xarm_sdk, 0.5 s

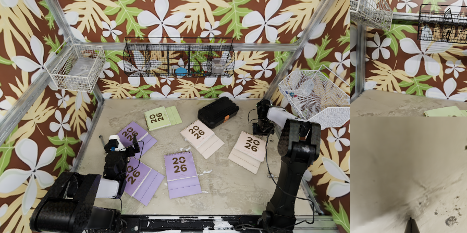R 438 -445 14, 2 -34 -94, -25 -91 32, 0. L 349 304 135, 99 11 -13, 12 -99 6, 96. Camera -45 62 795, 63 0 -78, 0 -100 0
right.set_servo_cartesian([438.4, -445.0, 13.9, 161.0, -6.2, -13.5])
right.set_gripper_position(0)
left.set_servo_cartesian([348.8, 304.1, 135.5, 154.6, -81.5, 32.1])
left.set_gripper_position(846)

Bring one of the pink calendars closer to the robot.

right.set_servo_cartesian([410.3, -426.9, 16.0, 161.3, -5.6, -12.5])
